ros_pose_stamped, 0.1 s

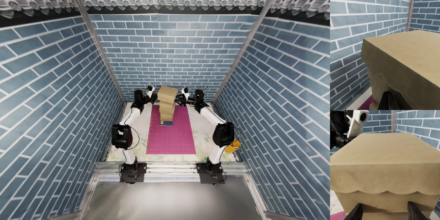R 468 -44 335, 32 94 -9, 95 -32 -3, 56. L 505 118 342, 59 -80 -7, -80 -59 3, 2. Camera -123 62 884, 64 -1 -76, 0 -100 1
right_pose: {position: {x: 0.4680, y: -0.0441, z: 0.3347}, orientation: {x: -0.604, y: -0.423, z: -0.542, w: 0.402}}
right_gripper: {position: 0.0557}
left_pose: {position: {x: 0.5047, y: 0.1183, z: 0.3416}, orientation: {x: 0.658, y: -0.322, z: 0.604, w: 0.316}}
left_gripper: {position: 0.0019}

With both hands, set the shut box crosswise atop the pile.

right_pose: {position: {x: 0.4673, y: -0.0419, z: 0.3189}, orientation: {x: -0.588, y: -0.434, z: -0.553, w: 0.400}}
right_gripper: {position: 0.0564}
left_pose: {position: {x: 0.5124, y: 0.1211, z: 0.3212}, orientation: {x: 0.654, y: -0.322, z: 0.613, w: 0.303}}
left_gripper: {position: 0.0014}
